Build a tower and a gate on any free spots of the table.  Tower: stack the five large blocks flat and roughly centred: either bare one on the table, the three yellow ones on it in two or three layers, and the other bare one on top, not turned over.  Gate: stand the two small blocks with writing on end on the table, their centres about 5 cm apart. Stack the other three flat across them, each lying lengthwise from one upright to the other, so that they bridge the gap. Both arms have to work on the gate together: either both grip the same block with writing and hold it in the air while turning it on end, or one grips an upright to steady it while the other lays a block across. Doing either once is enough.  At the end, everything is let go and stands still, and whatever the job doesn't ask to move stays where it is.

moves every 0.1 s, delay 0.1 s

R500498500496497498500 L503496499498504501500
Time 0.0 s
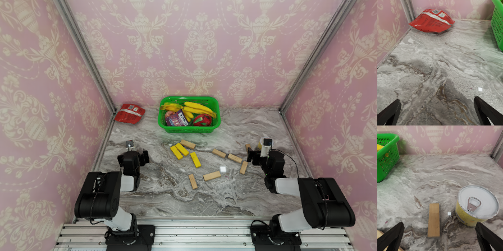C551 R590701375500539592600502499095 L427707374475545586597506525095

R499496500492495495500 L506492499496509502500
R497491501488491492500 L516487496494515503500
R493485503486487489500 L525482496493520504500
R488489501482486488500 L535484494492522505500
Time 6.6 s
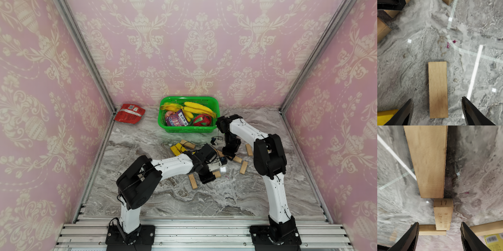C551 R561717370524596485550501587056 L529715344544589513527500404062

R502510508505498502500 L507516504
R501507510505499502500 L508507505502499497500
R501502510505499502500 L507501505502499496500
R501499508504500502500 L505499504501499497500
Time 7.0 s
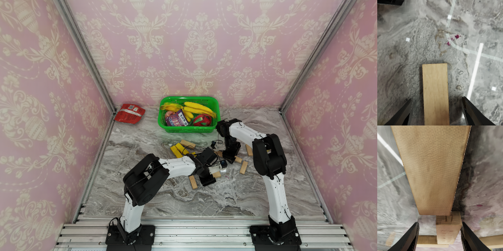C551 R562721369524596486548501587056 L530722344543589512526500403062

R501498506503500501500 L503499503
R501497505503500501500 L502500502
R501497505 L502500502
R502497505 L502500502
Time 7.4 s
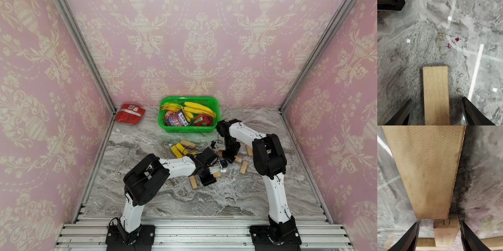C551 R562722370524596487548500588056 L530722345544589512526500403062

R501496504 L501500502
R500496504
R500497503502500501460 L500500500500499500460
R500497503501500501460 L500500500500499500460
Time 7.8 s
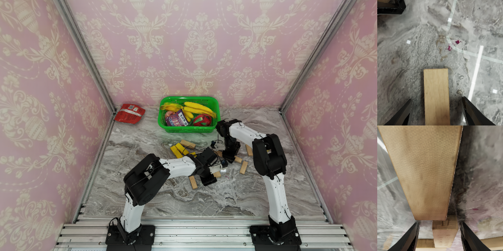C551 R561722370524596488548500588047 L531721345545588513526500404053

R500497502501500501462 L500500500500500500460
R500498501500500500476 L499500501500500500471
R500498500500500500476 L500500500500500500472
R500498499500500500476 L500500500500500500472
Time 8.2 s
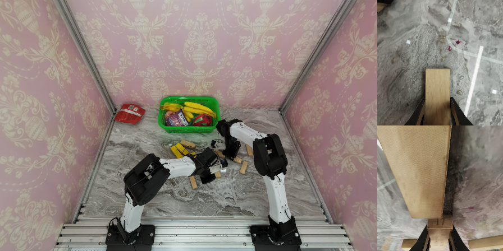C551 R562722371523597489548499588024 L531721345546588513527500404029

R499490499 L500492500
R499482499 L499484500
R498480499501499504490 L495479501500495500490
R498480500503498509490 L492474503500490500490
R496481498504497514490 L484470508501483500490
R495485495505497518490 L478467513502477499490
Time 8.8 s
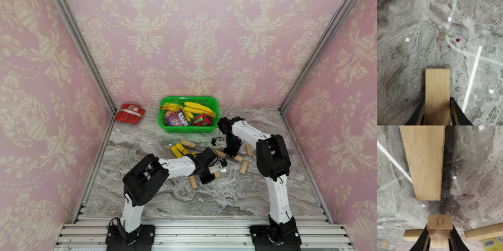C551 R562716371520598492547498588024 L530720344544589513531498405029

R491488494506496521490 L471471517503473500490
R487490494506495523490 L465475520502471500490
R483490495507495525490 L462480523502470501490
R481490496508495525490 L461481523503470501490
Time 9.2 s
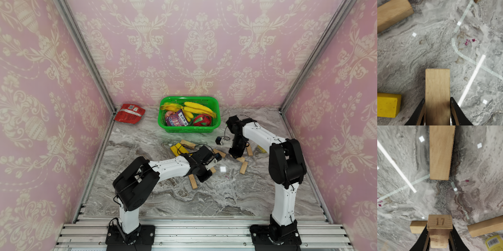C551 R563711368503600498545501589024 L523715347541589522551497414029

R480491495508495526490 L461482523503470500490
R479490495508494526490 L461482522503470500490
R479490495509494526490 L460482522503470500490
R479490494509494526490 L460482522504470500490
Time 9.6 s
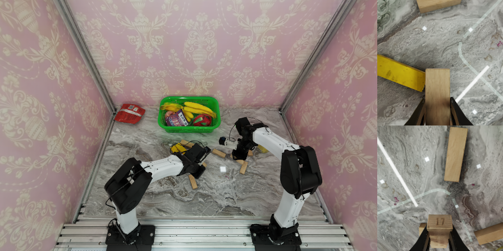C551 R561708364482598504542504591024 L513713352533589531573497431029

R478490493509494527490 L460483521504470501490
R478489494509494527490 L459484521504470501490
R478489494509494527490 L459485521504470501490
R478488494510494527490 L457486520504470501490
